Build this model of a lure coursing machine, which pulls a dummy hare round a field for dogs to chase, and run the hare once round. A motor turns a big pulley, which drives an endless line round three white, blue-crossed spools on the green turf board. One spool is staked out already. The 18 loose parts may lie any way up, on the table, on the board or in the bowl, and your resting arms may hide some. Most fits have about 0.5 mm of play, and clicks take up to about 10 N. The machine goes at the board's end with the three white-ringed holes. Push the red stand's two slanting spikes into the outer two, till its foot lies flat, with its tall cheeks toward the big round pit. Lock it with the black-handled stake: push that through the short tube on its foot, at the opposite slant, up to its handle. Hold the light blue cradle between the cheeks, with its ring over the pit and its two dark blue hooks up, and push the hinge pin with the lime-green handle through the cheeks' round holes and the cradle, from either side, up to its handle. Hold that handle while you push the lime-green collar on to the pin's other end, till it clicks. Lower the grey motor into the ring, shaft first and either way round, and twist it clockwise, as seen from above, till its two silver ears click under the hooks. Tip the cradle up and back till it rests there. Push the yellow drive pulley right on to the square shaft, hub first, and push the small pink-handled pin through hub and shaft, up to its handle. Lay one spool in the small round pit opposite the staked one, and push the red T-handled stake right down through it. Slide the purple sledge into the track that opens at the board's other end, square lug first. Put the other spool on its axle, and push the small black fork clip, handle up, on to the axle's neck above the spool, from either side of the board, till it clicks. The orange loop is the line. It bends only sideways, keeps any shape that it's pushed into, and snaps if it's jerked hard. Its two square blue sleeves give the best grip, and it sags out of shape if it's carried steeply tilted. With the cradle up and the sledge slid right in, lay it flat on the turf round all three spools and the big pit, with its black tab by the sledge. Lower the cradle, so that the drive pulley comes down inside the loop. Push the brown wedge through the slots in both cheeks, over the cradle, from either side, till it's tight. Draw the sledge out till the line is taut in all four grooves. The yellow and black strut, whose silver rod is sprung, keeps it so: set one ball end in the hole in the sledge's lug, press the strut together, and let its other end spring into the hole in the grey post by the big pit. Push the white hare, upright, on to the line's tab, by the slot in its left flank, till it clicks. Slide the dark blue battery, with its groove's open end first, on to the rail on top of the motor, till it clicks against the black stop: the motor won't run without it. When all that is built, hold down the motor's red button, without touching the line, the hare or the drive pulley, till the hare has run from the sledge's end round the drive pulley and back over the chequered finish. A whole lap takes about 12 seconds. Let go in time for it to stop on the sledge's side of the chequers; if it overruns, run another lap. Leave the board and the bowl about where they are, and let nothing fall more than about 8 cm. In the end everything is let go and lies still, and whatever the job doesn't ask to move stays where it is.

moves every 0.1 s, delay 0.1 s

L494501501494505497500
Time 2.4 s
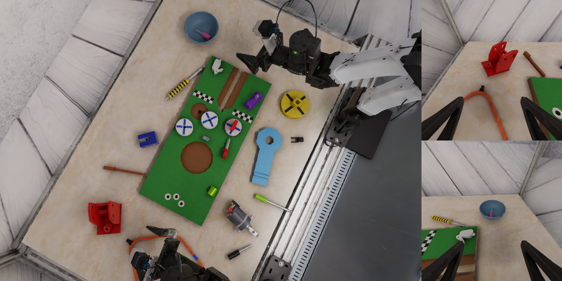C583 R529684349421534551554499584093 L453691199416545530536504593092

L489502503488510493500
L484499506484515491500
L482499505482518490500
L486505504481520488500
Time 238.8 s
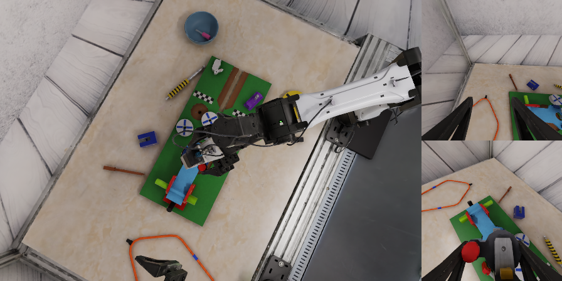C583 R493667258433567469456497590076 L463635199415542532537503593062

R495518498
R495515499
R495515499
R494515499
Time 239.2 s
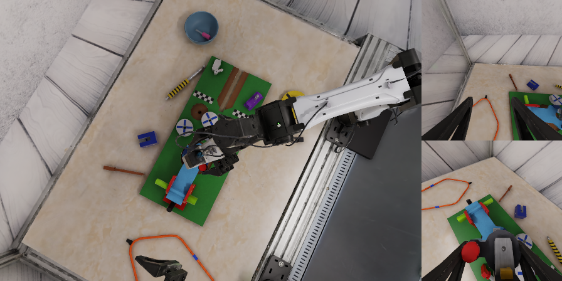C583 R493670258432566469456497590076 L463635199415542532537503593062

R495514498
R496516499501500499490
R496519499
R497520499
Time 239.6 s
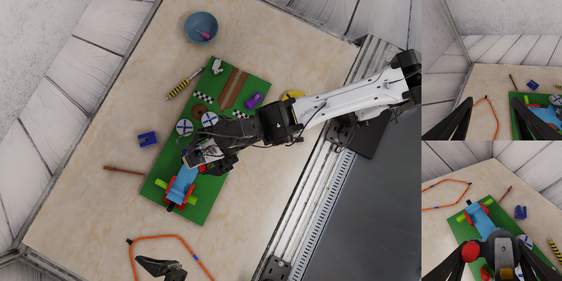C583 R493671258431565468456497590076 L463635199415542532537503593062

R497520499
R497519499
R496517499
R496516499
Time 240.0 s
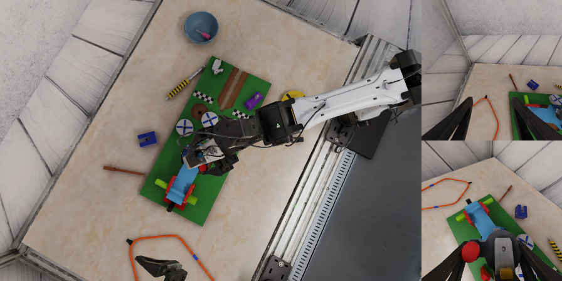C583 R493671258431565468456497590076 L463635199415542532537503593062

R496516499
R498515500
R500510500
R500502500
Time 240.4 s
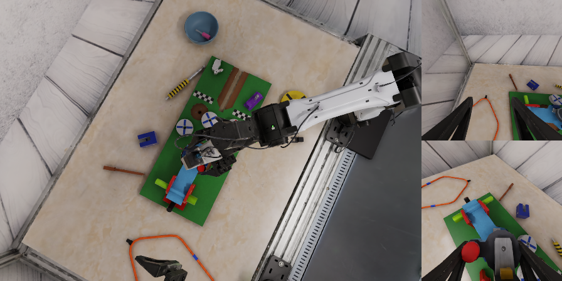C583 R492675258432567469456497590076 L463635199415542532537503593062

R499497500
R499497500
R499497500
R499497500
R500497500
R499497500
R500497500
R500497500
R499498500
R500497500
R500498500
R500498500
R500498500
R500497500
R500498500
R500498500
R500498500
R499499500
R499500500
R499501500
R499503500
R499504500
R500506500
R500506500
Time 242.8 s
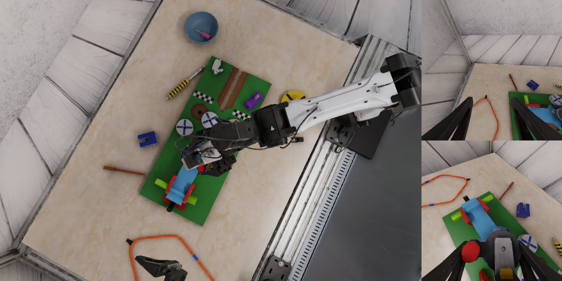C583 R492676258432567469456497590076 L463635199415542532537503593062

R500506500
R501507500
R501508500
R501508501
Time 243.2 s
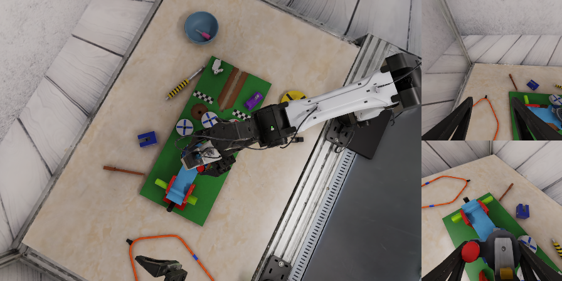C583 R492676258431566469456496590076 L463635199415542532537503593062

R502508501
R502508501
R501505500
R500503500
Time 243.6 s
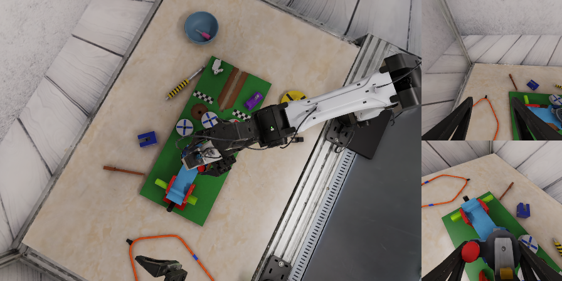C583 R492677258432566469456496590076 L463635199415542532537503593062

R500502500
R500502500
R500502500
R500502500
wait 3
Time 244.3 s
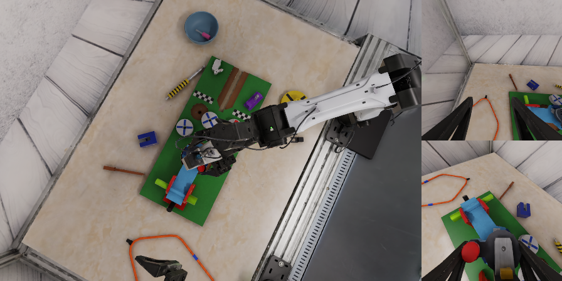C583 R492677258432566469456496590076 L463635199415542532537503593062

R500502500
R500504500
R500504500
R500503500
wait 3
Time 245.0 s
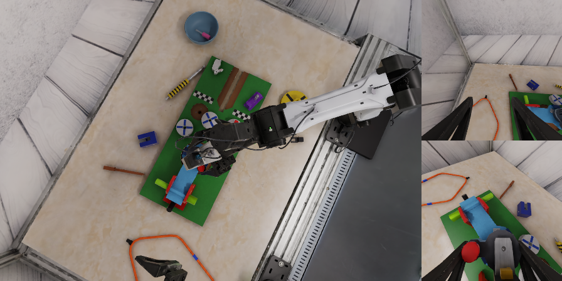C583 R492678258432567469456497590076 L463635199415542532537503593062

R500501502500506500490
R499502505500512499490
R499502504500517499490
R499502504500520499490
R500502505500522499490
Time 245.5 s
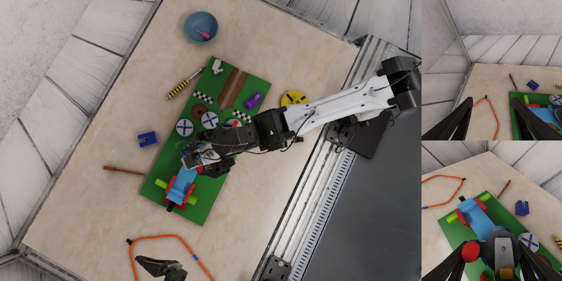C583 R492678258430567475463496593076 L463635199415542532537503593062

R500503505499523499490
R499503506499524498490
R499503506499524498490
R499503506499524498490
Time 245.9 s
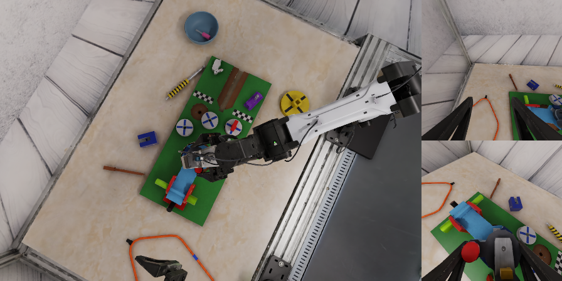C583 R491678258426566489482496598076 L463635199415542532537503593062

R500503506500524498490
R500503506500525498490
R501503506500525498490
R501503507500525498490
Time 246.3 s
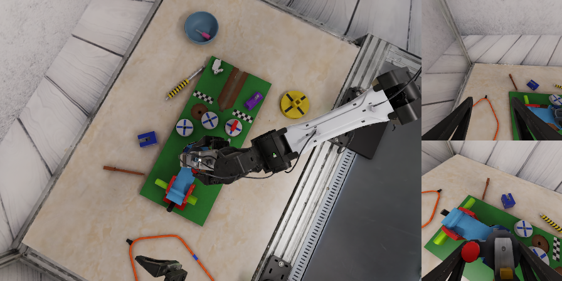C583 R491678258425566504502496600076 L463635199415542532537503593062

R502503507500524498490
R503504507500524498490
R504503507500524498490
R504503507500525498490
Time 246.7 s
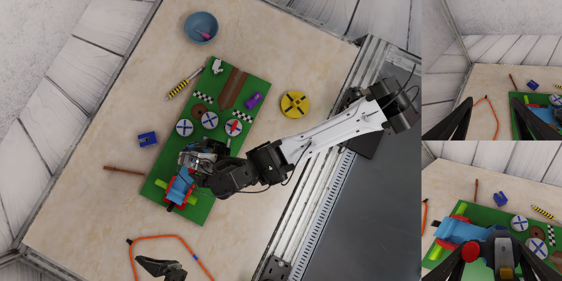C583 R490678258427566519522496598076 L463635199415542532537503593062

R505503507500524498490
R503502505500521499490
R502501503500518499490
R502500502500515500490
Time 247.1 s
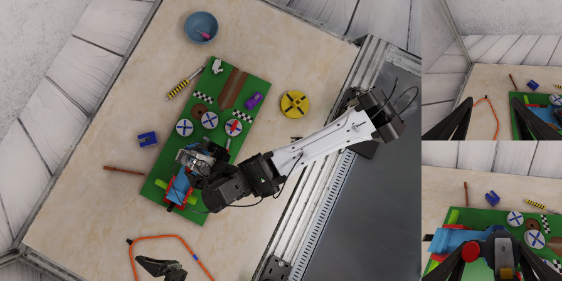C583 R489678259433566533540496591076 L463635199415542532537503593062

R503501501500511500490
R504501500500507500490
R503501500500506500490
R502501501500505500490
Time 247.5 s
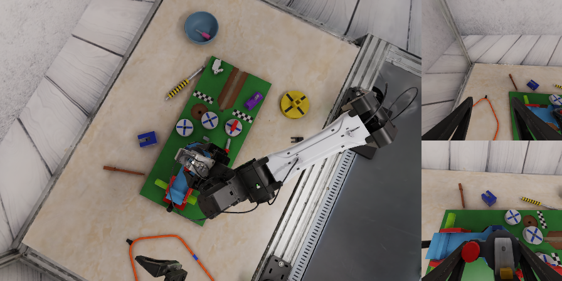C583 R489678259435567537547496588076 L463635199415542532537503593062

R502501501500505500490
R502501501500504501490
R501501501500504501490
R501501501499503501490
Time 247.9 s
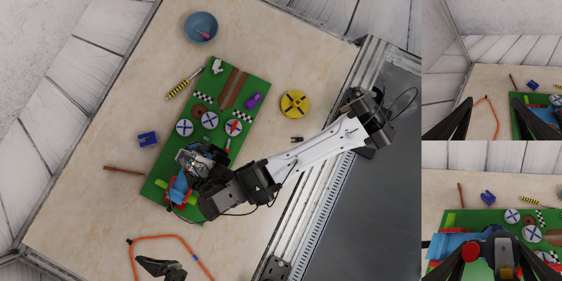C583 R489678259436567539548495588076 L463635199415542532537503593062

R501501502499503501490
R501501502499503501490
R501501502499503501490
R501500503499500502490
R502499504499497502490
R502499504499497502514
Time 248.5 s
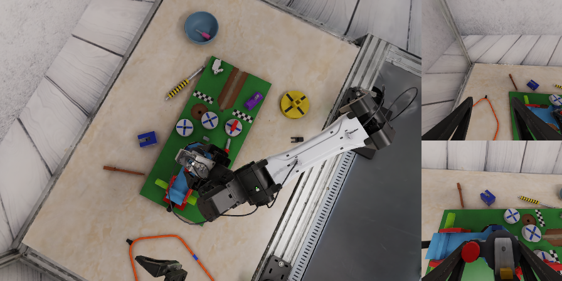C583 R490678259437567539548495587076 L463635199415542532537503593062

R501499504500497501513
R501499504500497500512
R504500505504495496500
R507502506506494494500
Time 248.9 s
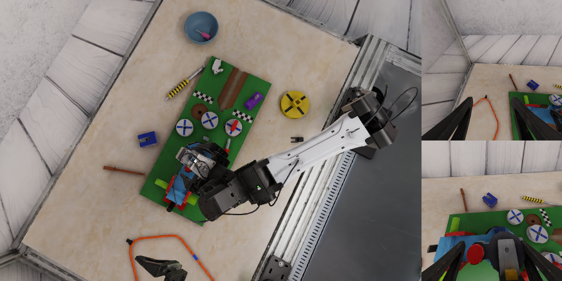C583 R488678258433564538551503586088 L463635199415542532537503593062

R507502506506493494500
R507502505506493494500
R506498503505493495500
R503492502504494497500
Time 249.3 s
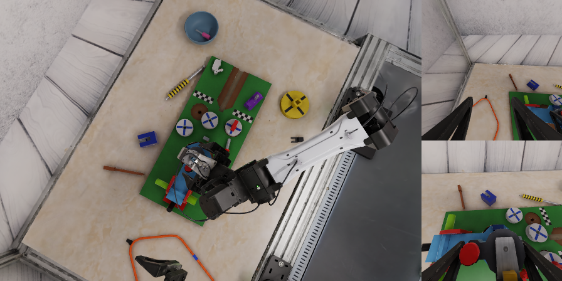C583 R490680259434565538550500587088 L463635199415542532537503593062

R502491502503496498500
R501496502502497498500
R501502502502499498500
R501504501
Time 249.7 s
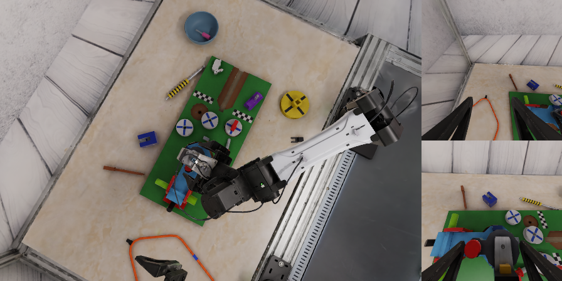C583 R490677259433565536546498589088 L463635199415542532537503593062

R501504501
R500503500
R500503500
R500503500
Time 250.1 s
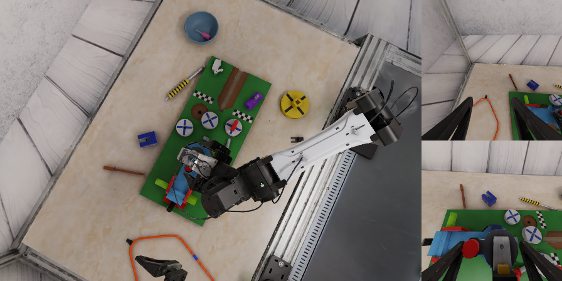C583 R490677259434566536546497589088 L463635199415542532537503593062

R499502500
R499502500
R499502500
R499502500
R499502500
R499502500
R499502500
R499502500
R499502500
R499502500
R499502500
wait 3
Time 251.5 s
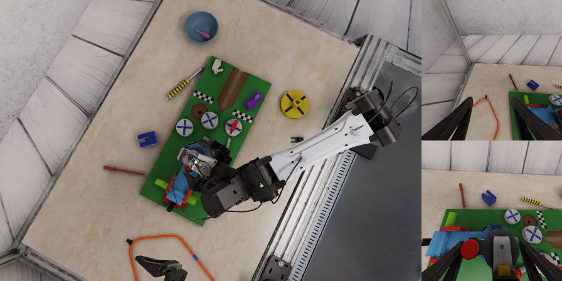C583 R490678259434566537546496589088 L463635199415542532537503593062

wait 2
R511490497500500499500 L512506501500498500500
R523481493501501497500 L523511502501496499500
R524479494501501497500 L523511501501495499500
R525465497499501500500 L527511503502496500500
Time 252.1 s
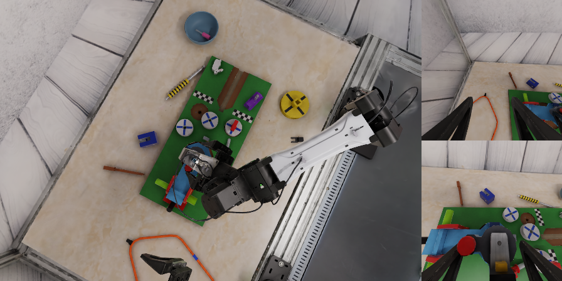C583 R492678259437567538547494588088 L467638200416543532537503593062

R525454504498502501500 L528514504501495500500
R525444509497503503500 L533521508501497499500
R524441518495504504500 L533520510502497499500
R525446525495504504500 L530521509502496500500
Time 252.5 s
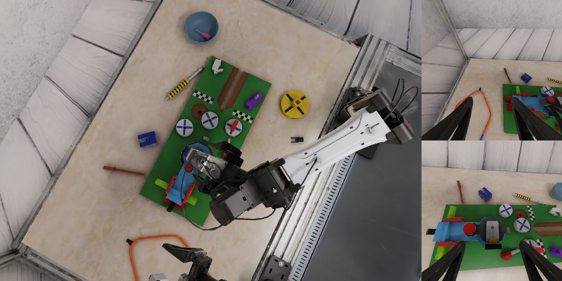C583 R498670259438568538548495587088 L477642204416543534538502593062

R526453531496504502500 L529522510502495500500
R526462536495505501500 L526523513503496500509
R527470539495505500500 L523521515504496501509
R528476539495505499500 L521520517505496502505
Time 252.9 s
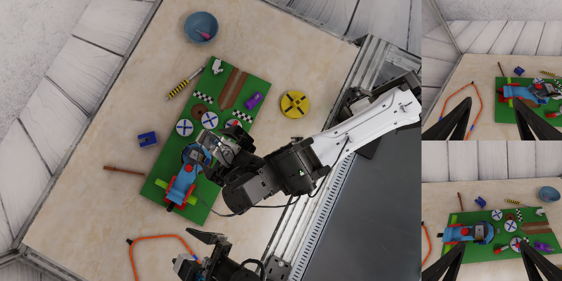C583 R503656267437567539553501585088 L487651210418544536540501591068

R529480537495504499500 L519518522505496503509
R529482536494504500500 L515518526505496504509
R530485536494503500500 L513518527506496504505
R523489524495501500500 L507512517505496504500
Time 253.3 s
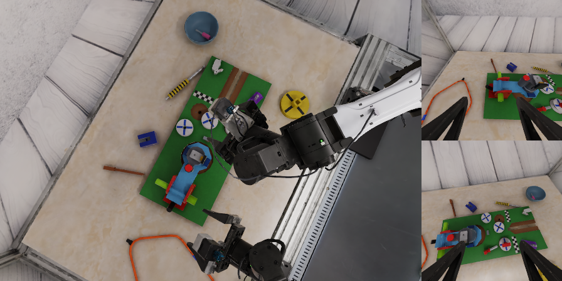C583 R509650280439567542560505580088 L495658219418542539543499590079

R523490524496501500500 L506510519505496504509
R523493526496501500500 L505507523507497504509
R527494533496501500500 L508514532506499504505
R528490538495502502500 L509519534504500504506
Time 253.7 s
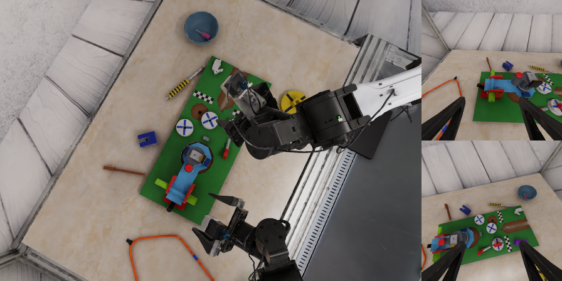C583 R515647290441568543564508576088 L498664227418541540543499590087

R527488536495501504500 L508516535505499504506
R524490533495500505500 L507513536506499504500
R523494532496500504500 L506511536506499504500
R521496532496499504500 L506507538506500504500
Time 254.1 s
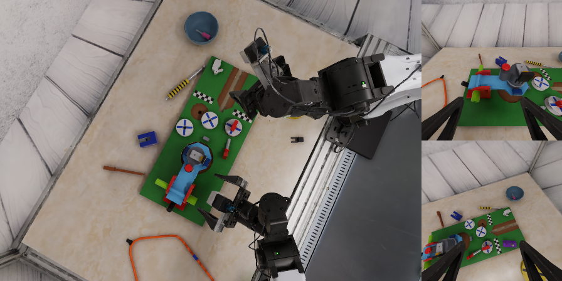C583 R523644304442568545569512571088 L501674238418541541545501589092

R521496532497499505500 L505502540507500505500
R521497531498499506500 L501499535507500504500
R520496530498498507500 L496498528506499504500
R518496530498498507500 L493498523505499503500
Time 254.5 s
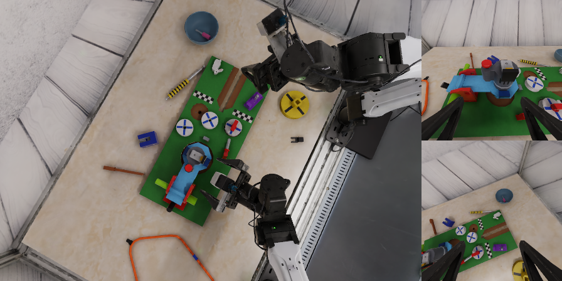C583 R530644318443567548574516566088 L502680249419538543547500588092

R510496518499496506500 L495495517504499503500
R510498516500496506500 L493496512502499503500
R512500519500497506500 L490497508501499502500
R516501526500499506500 L487499507
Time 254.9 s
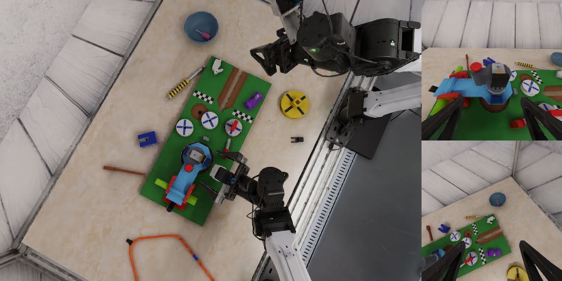C583 R536644328442565550576519563088 L501680253418536545547497588092

R512497518500498506500 L490500506
R507497511501496506500 L495499506
R505499508501495505500 L499498506
R506501509501496505500 L499497505
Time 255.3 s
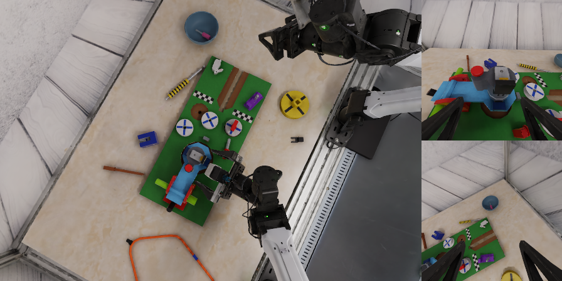C583 R541645337443563553578521559088 L498681254417536544546497589092

R506499508501496505500 L499498504
R502496502501495505500 L499498504
R501495500501495505500 L499498503
R501496499501496504500 L499499502
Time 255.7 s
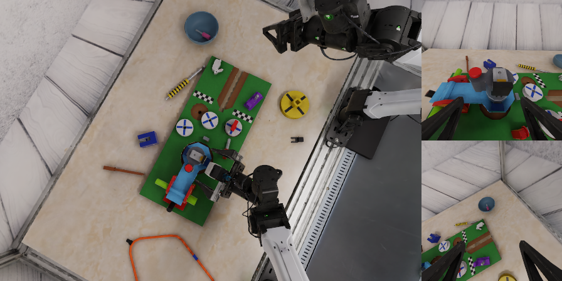C583 R543647342444563554579522557088 L498681255418535544547498588092

R503498501501496504500
R503499501501497504500
R504499501501497504500
R502497500502496504500
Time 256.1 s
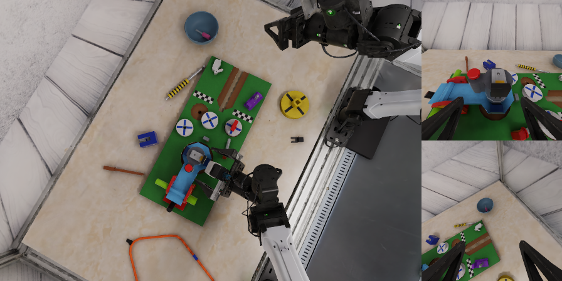C583 R545647344444563554580522556088 L498680255418535544547498588092

R501496498502496504500
R499495495501496504500
R498495494501495504500
R498496494501495504500
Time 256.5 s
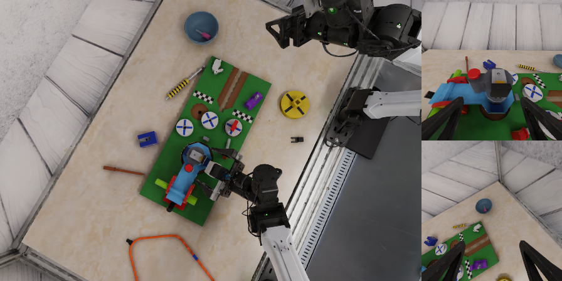C583 R546648345444562555580522556088 L498680255417535544547498588092

R498496494501495504500
R499496495501497503500
R499496497
hold
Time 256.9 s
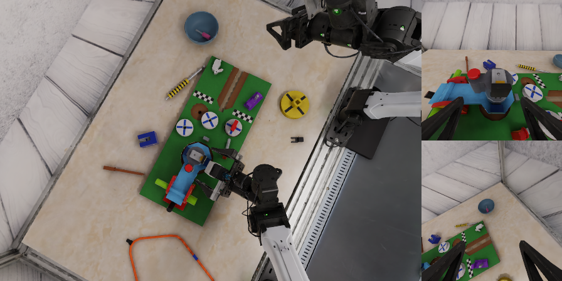C583 R545647344441560554577524558088 L498680255417535544547498588092

hold
hold
hold
L493501503
L487502507
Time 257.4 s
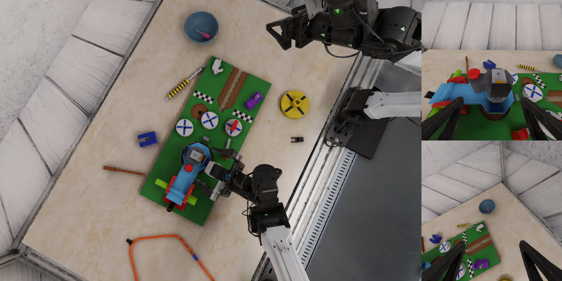C583 R545646344440560553577525559088 L498680255417535544547498588092

L486502508500501501500
L488502509
L492502508
L492501508
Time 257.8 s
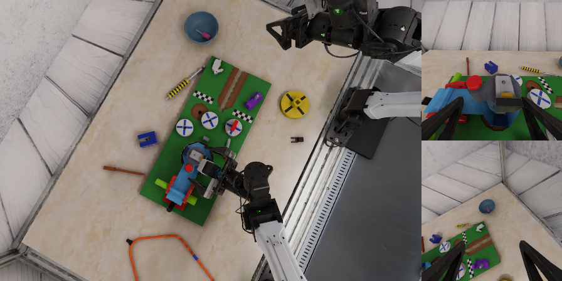C583 R545646344440560553577525559088 L493682256417535543545499589092

L493500508
L495500507
L496501506500502500500
L495502506
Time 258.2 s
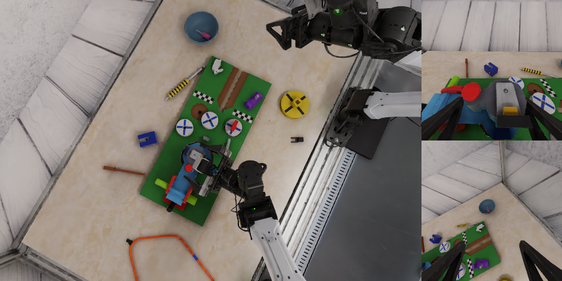C583 R545646344440560553577525559088 L490682258417535543546499589092

L495502505
L497501504
L500500503
L502500503
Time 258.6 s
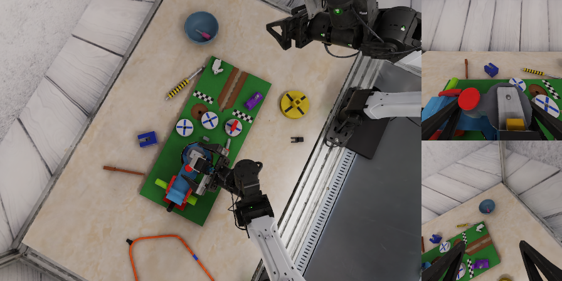C583 R545646344440560553577525559088 L488683258417535543546499589092

L502500503
L501500503
L501500502
hold
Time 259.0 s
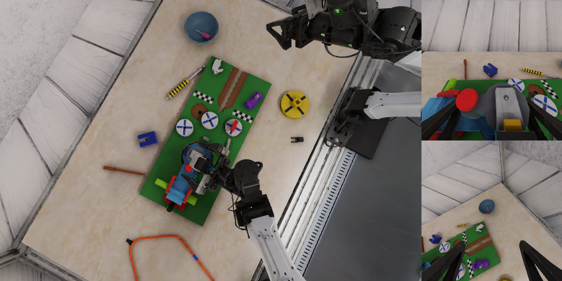C583 R545646344440560554577524559088 L489683259417535544547499589092

hold
hold
L501500500500499500460
L500500500500499500460
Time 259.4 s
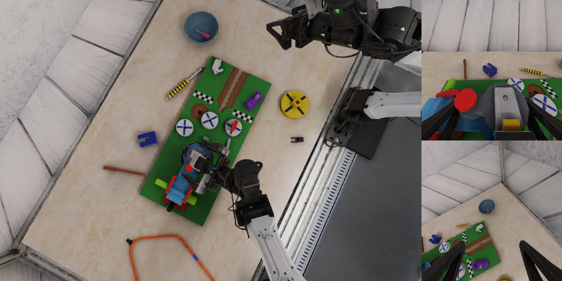C583 R545646344440560554577524559088 L489683259417535544547499588084

L500500500500499500460
L500500499500499500460
L501500500500499500460
hold
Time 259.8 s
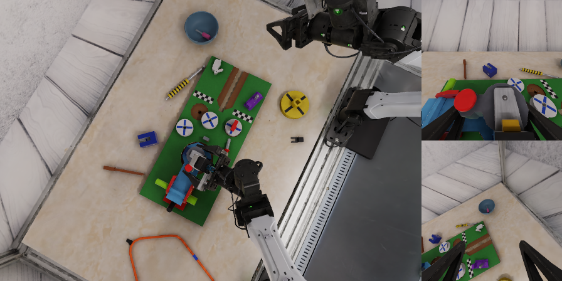C583 R545646344440560554577524559088 L489683259417535544547499588076

hold
L499500498
L499500498
L499500498
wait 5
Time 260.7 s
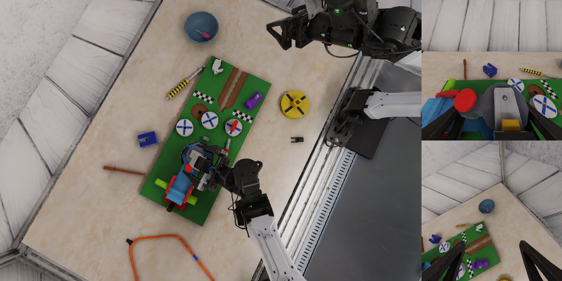C583 R545646344440560554577524559088 L488683259417535544547499589076

L500497498504500498508
L500494498508501496500
L500490497512501493500
L500486497516502492500
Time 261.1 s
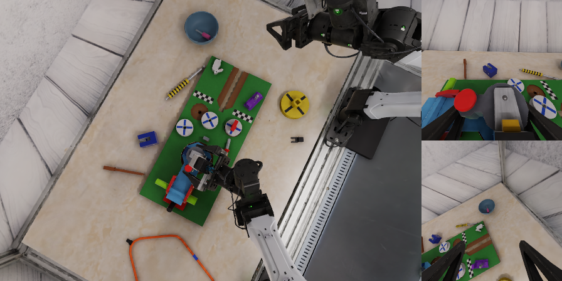C583 R545646344440560554577524559088 L488683259417535544546497589076

L500481495520503489500
L499478493523503489500
L498477491525503488500
L497477490526503488500
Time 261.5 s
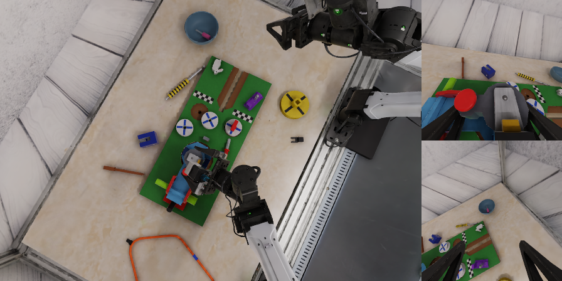C583 R545646344440560554577524559088 L488679258420535549545481587076

L497477490526503488500
L496478489526502488500
L496479488526503488500
L495479487526503488500
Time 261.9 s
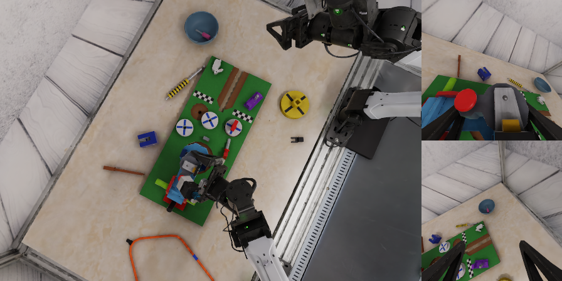C583 R545646344440560554577524559088 L486674254423532556542459581076

L495480486526503488500
L495481486525503488500
L495482485525503489500
L495483484525504489500
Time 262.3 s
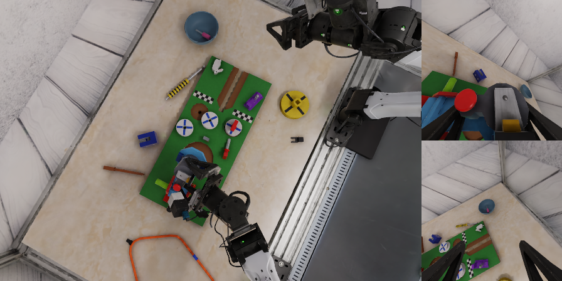C583 R545646344440560554577524559088 L483669250427528562536438570076

L495484484525504490500
L495485483525504490500
L496486483525504490500
L496487483525504490500
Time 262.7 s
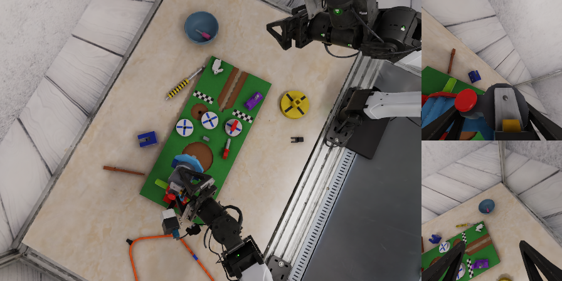C583 R545646344440560554577524559088 L481666245429521567528421555076

L496488483524504491500
L496488482524504491500
L496490482524505491500
L496490482524505492500
